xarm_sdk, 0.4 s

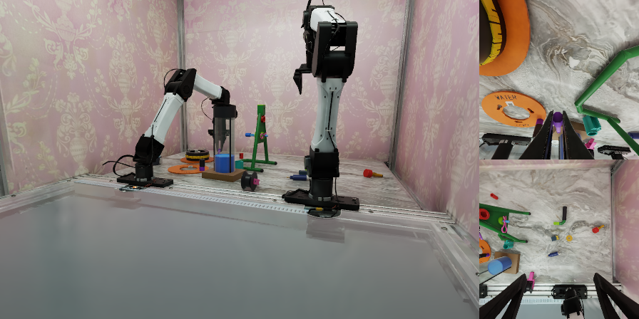R 258 -246 328, 42 0 -91, -1 -100 -1, 94. L 377 179 78, -12 -4 -99, 31 -95 0, 13. Camera -796 -343 273, 92 33 -19, 34 -94 0
right.set_servo_cartesian([258.1, -246.4, 328.5, -179.5, -24.8, -0.6])
right.set_gripper_position(850)
left.set_servo_cartesian([376.6, 179.0, 78.2, 179.9, 7.3, 17.8])
left.set_gripper_position(116)

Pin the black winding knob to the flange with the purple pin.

right.set_servo_cartesian([258.1, -246.5, 328.4, -179.5, -24.8, -0.6])
left.set_servo_cartesian([352.9, 193.4, 83.4, 180.1, 7.9, 57.4])
left.set_gripper_position(0)
